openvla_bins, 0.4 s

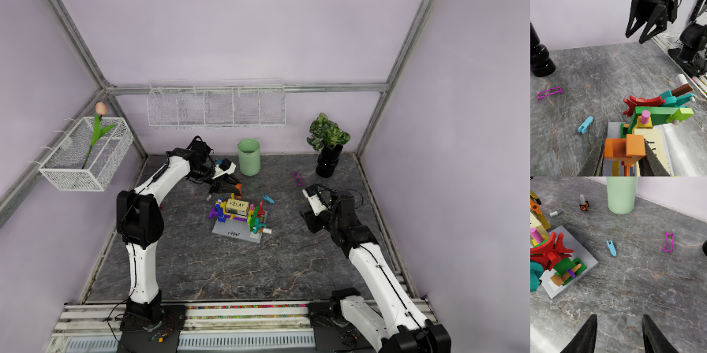R 147 120 795, -42 -14 90, 85 -42 33, 44. L -105 39 840, 90 38 21, -19 77 -61, 28. Camera 878, 0 -63 -77

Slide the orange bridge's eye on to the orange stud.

128 128 128 128 128 128 121 128 127 128 130 128 128 0
